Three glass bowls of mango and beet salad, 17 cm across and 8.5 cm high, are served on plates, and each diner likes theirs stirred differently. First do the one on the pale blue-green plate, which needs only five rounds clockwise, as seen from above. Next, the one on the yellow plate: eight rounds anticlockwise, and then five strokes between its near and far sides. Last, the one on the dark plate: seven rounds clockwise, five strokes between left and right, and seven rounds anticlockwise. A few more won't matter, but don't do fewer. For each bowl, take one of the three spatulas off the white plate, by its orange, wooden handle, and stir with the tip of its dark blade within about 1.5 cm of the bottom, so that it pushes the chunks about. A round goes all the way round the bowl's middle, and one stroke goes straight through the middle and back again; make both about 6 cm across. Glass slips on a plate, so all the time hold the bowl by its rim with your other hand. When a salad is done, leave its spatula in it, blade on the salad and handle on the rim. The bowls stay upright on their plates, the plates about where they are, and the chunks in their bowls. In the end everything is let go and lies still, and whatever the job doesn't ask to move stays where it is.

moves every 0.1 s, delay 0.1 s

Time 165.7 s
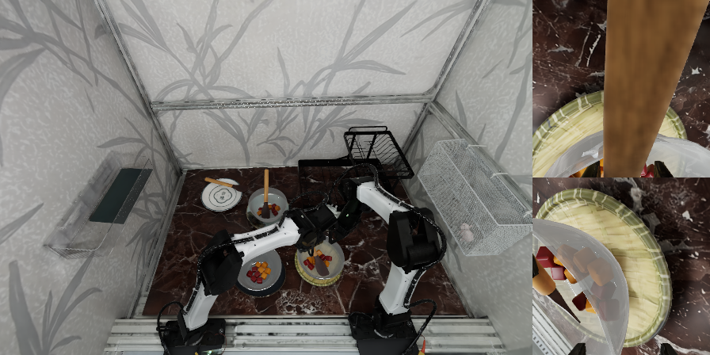C548 R555704350464588469566547559043 L534703349521593531588469534030

L499498499
hold
hold
hold
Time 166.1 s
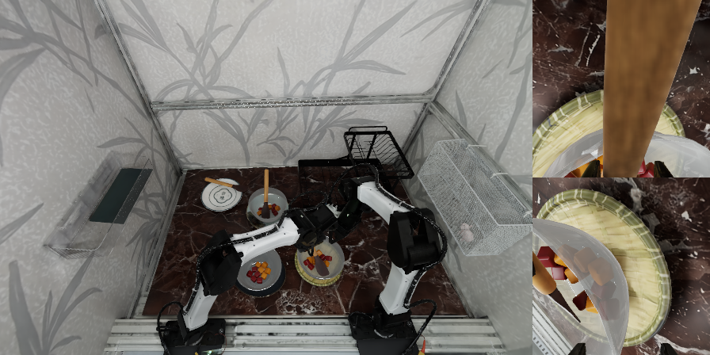C548 R555704350464588470566547559043 L534702349521593531588468534030

R501497501502500500500 L499496498
R502493502504501500500 L498492496
R502494502504501500500 L494481496500500498500
R502496502 L490471497500500496500
R501501500 L480462505499499493518
R501503499499501499500 L470460513498497493518
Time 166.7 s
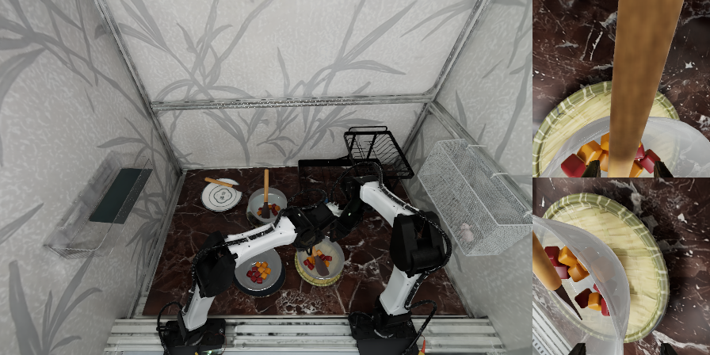C548 R555701350464589473566545560043 L532694347525592531587465533038

R500492501502503499500 L456468530497493493510
R499481503505504499500 L448477541496491494500
R487469504509504499500 L444490547495490494500
R475461506511504498500 L443498549495490494500
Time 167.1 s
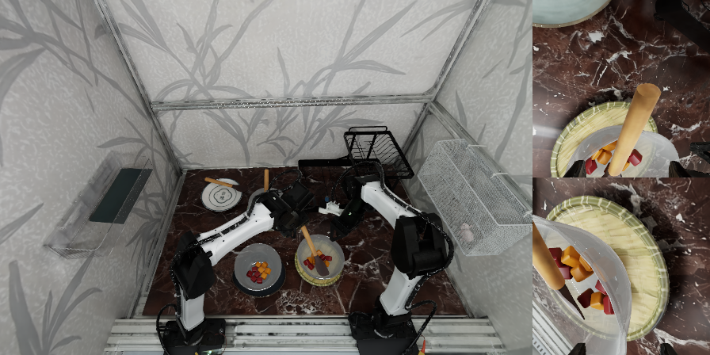C548 R555699351463590476568543559043 L518683358530590533581458542047

R454463503511501498500 L444506549495490494500
R439469500509499498500 L445508549496491493500
R430479497506498498500 L446510550498491492500
R426486499506498499500 L447513552499491491500
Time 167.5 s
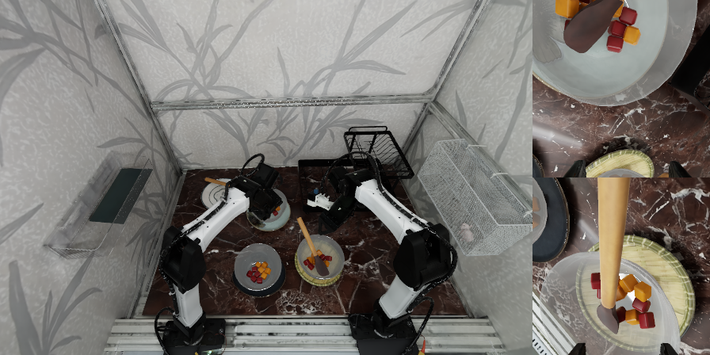C548 R537685350463592487565536567043 L495683377530590533569456557047

R423496501505498500500 L448518554500491491500
R421506504504498500500 L449523555499491491500
R429515505502499499500 L449530557499491491500
R436516506503499500500 L449530558499491490500
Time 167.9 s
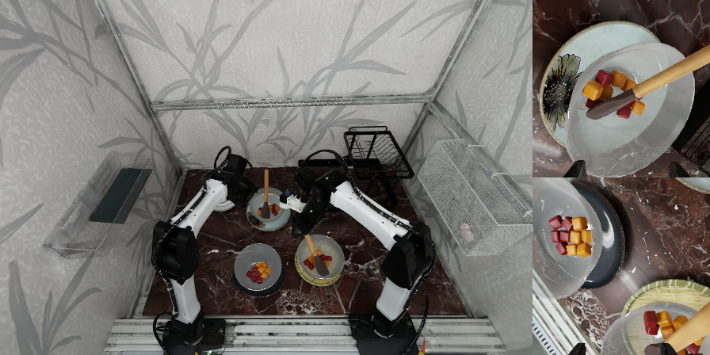C548 R513682346463592486559535573043 L474688392531588536557452567047

R453515507503500500500 L448524561502491489500
R465513507503500500500 L448520562504490489500
R478510509503501500500 L447522561505490489500
R485509510503501500500 L446525559505490489500
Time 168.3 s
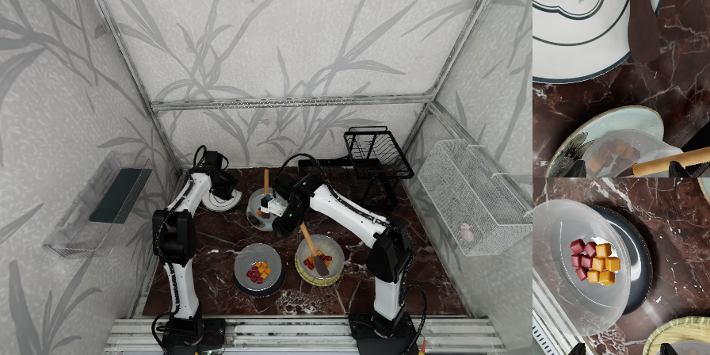C548 R502684345463592485558535573043 L455694409534585541542447574047

R489509510503501499500 L450526553504491491500
R490509509503500499500 L453526547504491492500
R490510509503500499500 L467521535503494494500
R491511508503500499500 L477517527503496495500
